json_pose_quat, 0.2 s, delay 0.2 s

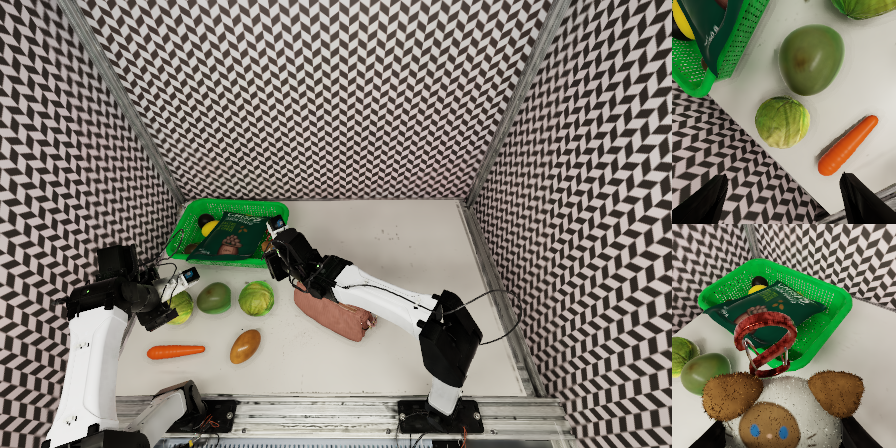R 338 100 233, 66 54 -53, 59 -80 -9, 57. L 223 377 200, 42 13 -90, -74 -52 -42, 83. Camera -110 -61 890, 64 1 -77, 0 -100 -1
{"right": {"position": [0.338, 0.100, 0.233], "rotation": [0.188, -0.837, -0.250, -0.449], "gripper": 0.057}, "left": {"position": [0.223, 0.377, 0.200], "rotation": [0.162, -0.857, 0.463, -0.159], "gripper": 0.083}}

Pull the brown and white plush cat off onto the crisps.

{"right": {"position": [0.370, 0.155, 0.229], "rotation": [0.194, -0.817, -0.256, -0.479], "gripper": 0.051}, "left": {"position": [0.228, 0.379, 0.207], "rotation": [0.183, -0.847, 0.469, -0.172], "gripper": 0.084}}
